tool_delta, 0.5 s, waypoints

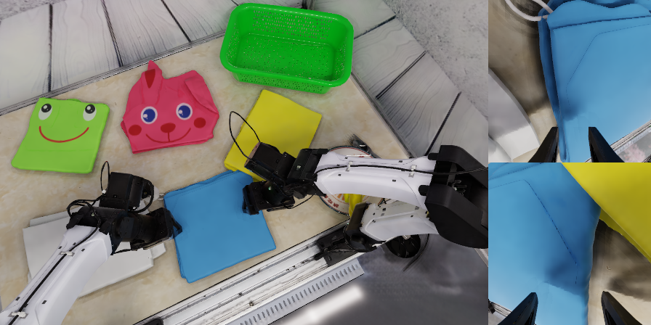R 30 771 195, -39 91 -12, 88 41 25, 61. L -178 761 130, 40 91 9, 87 -41 27, 29. Camera 809, 0 93 38, 100 0 0

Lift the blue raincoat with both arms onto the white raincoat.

R500508515501501500499 L502494513500501502499
